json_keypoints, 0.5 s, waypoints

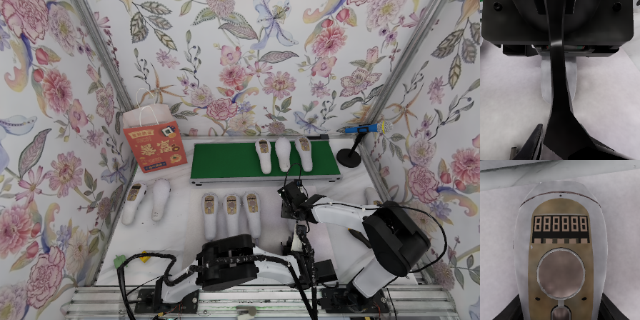R 314 -147 27, 49 -6 -87, -12 -99 0, 59. L 189 -134 28, 85 -10 -52, -11 -99 0, 33. Camera -136 62 875, 64 1 -76, 0 -100 -1
{"right": {"points": [255.3, -139.4, 131.5, 319.3, -108.0, 27.2, 309.5, -186.1, 27.5]}, "left": {"points": [86.4, -122.5, 90.0, 185.6, -160.4, 28.2, 191.5, -108.0, 28.1]}}

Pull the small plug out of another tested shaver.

{"right": {"points": [253.1, -139.9, 132.1, 314.4, -121.7, 27.1, 307.8, -175.1, 27.8]}, "left": {"points": [89.4, -123.6, 82.9, 186.7, -161.9, 18.2, 193.0, -109.0, 18.4]}}
